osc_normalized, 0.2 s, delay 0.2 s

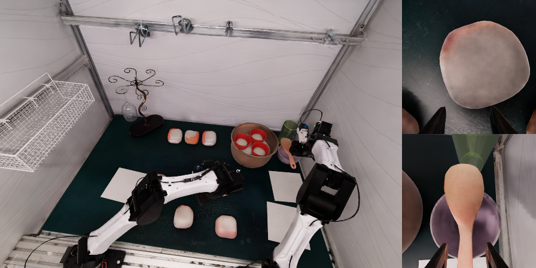R 513 -486 122, 56 -1 -83, -1 -100 1, 41. L 276 -53 38, 28 30 -91, 62 -78 -7, 51. Camera -91 -58 804, 69 4 -72, 10 -99 4

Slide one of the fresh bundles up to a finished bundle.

[0.073, 0.109, 0.037, 0.028, -0.018, -0.137, 0.11, 0.074, 0.059, -0.005, 0.003, -0.003, -0.021, -0.05]
